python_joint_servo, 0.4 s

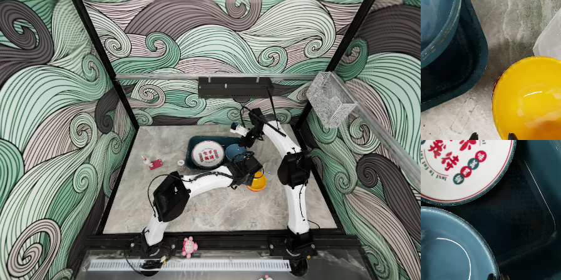R joints 14 133 129 -71 -23 -43, 471 -115 139, 13 44 -89, 87 -48 -11, 6. L joints -60 117 94 -36 -17 -32, 291 -115 119, 48 -30 -82, -43 -90 7, 25. Camera -125 53 884, 65 0 -76, 0 -100 0
right.servo_j([0.238, 2.320, 2.244, -1.248, -0.408, -0.743])
right.gripper.move(0.006)
left.servo_j([-1.045, 2.034, 1.642, -0.636, -0.291, -0.554])
left.gripper.move(0.025)

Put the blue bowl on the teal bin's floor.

right.servo_j([0.238, 2.320, 2.244, -1.248, -0.409, -0.743])
right.gripper.move(0.000)
left.servo_j([-1.045, 2.036, 1.619, -0.611, -0.306, -0.555])
left.gripper.move(0.026)
